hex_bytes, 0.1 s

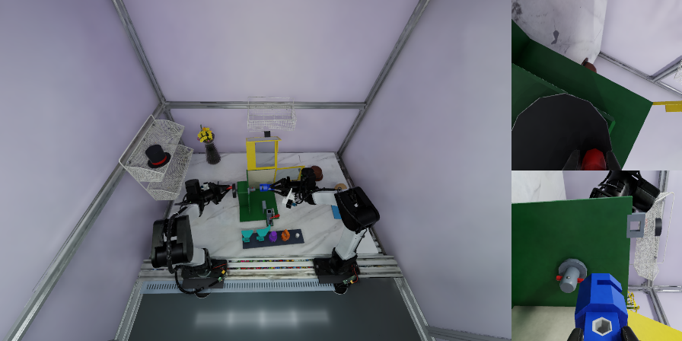R 91 720 461, -100 9 0, -9 -99 5, 22. L -144 739 472, 77 27 58, -4 -88 47, 16. Camera 892, 1 78 62, 100 -1 0

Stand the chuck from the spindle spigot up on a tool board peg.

8627F67A889277E877FFF800800800800800800FE8
